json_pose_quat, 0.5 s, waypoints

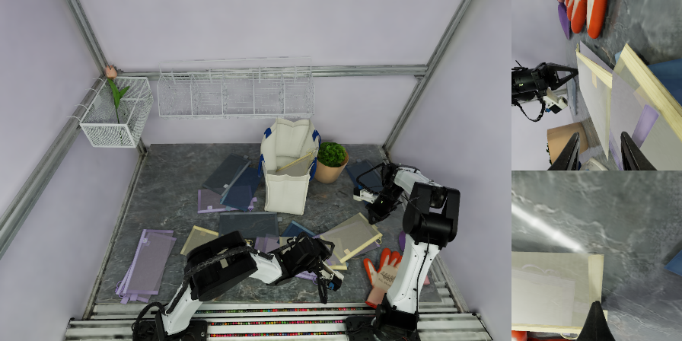R 353 -382 15, -17 13 -98, 50 -84 -20, 0. L 231 -182 57, 44 -77 -46, -22 40 -89, 39. Camera -109 70 900, 63 -2 -78, -2 -100 0
{"right": {"position": [0.353, -0.382, 0.015], "rotation": [0.087, -0.957, -0.269, 0.066], "gripper": 0.000}, "left": {"position": [0.231, -0.182, 0.057], "rotation": [0.136, -0.218, 0.825, -0.503], "gripper": 0.039}}

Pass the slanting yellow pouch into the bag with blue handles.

{"right": {"position": [0.350, -0.380, 0.005], "rotation": [0.093, -0.956, -0.269, 0.073]}, "left": {"position": [0.235, -0.181, 0.054], "rotation": [0.136, -0.219, 0.827, -0.501], "gripper": 0.040}}
